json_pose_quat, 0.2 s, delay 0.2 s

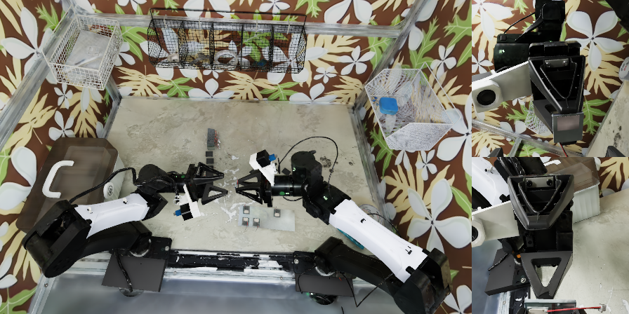R 139 -12 269, 0 97 -23, 95 -7 -31, 28. L 138 43 274, 0 -99 17, -26 -17 -95, 64. Camera -169 -16 926, 52 3 -85, 9 -100 2
{"right": {"position": [0.139, -0.012, 0.269], "rotation": [0.503, -0.636, -0.459, -0.362], "gripper": 0.028}, "left": {"position": [0.138, 0.043, 0.274], "rotation": [0.102, 0.086, -0.638, 0.759], "gripper": 0.064}}

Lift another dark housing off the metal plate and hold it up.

{"right": {"position": [0.139, -0.012, 0.286], "rotation": [0.504, -0.616, -0.465, -0.389], "gripper": 0.015}, "left": {"gripper": 0.065}}
